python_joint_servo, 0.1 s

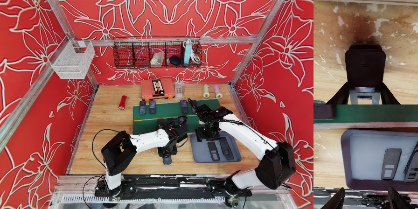R joints 29 86 69 -74 1 24, 222 -185 121, -1 0 -100, 8 -100 0, 68. L joints -58 107 73 -56 -2 -66, 177 25 38, 2 2 -100, 14 -99 -2, 47. Camera -99 63 864, 61 2 -79, 0 -100 -2
right.servo_j([0.508, 1.508, 1.212, -1.297, 0.016, 0.418])
right.gripper.move(0.068)
left.servo_j([-1.019, 1.865, 1.267, -0.980, -0.033, -1.148])
left.gripper.move(0.047)

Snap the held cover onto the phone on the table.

right.gripper.move(0.069)
left.servo_j([-1.019, 1.856, 1.245, -0.950, -0.033, -1.139])
left.gripper.move(0.002)
